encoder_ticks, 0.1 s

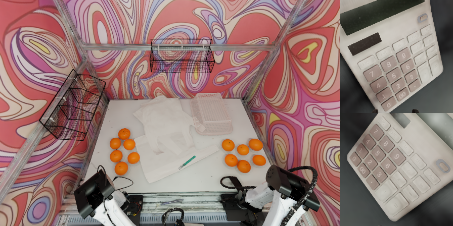R joints 149 84 50 -41 27 106, -202 -91 73, 5 50 -86, 64 -68 -36, 27. L joints -136 87 52 -34 -21 -105, -187 29 76, 2 -50 -87, -42 -79 44, 27. Camera -119 65 881, 63 -1 -77, -1 -100 0
3743,3004,2613,1579,2352,3250,27,506,3038,2642,1665,1805,851,27

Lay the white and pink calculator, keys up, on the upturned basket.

3749,3036,2576,1657,2392,3291,63,486,3048,2575,1785,1736,913,63
